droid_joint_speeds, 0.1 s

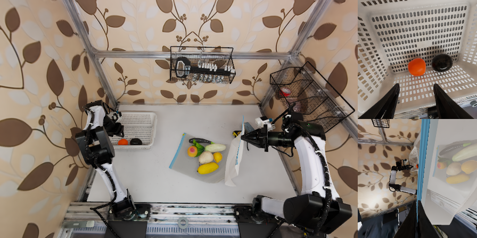R joints -15 73 79 -86 -65 12, 238 -210 323, 30 86 -41, -15 -38 -91, 3. L joints 22 120 105 -77 8 30, 378 433 116, 3 -13 -99, -15 -98 13, 65. Camera -123 62 889, 63 1 -78, 1 -100 0

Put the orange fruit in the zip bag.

[0.00, 0.00, 0.00, 0.00, 0.00, 0.00, 1.00, -0.13, 0.06, 0.02, 0.00, -0.24, -0.61, 0.30]
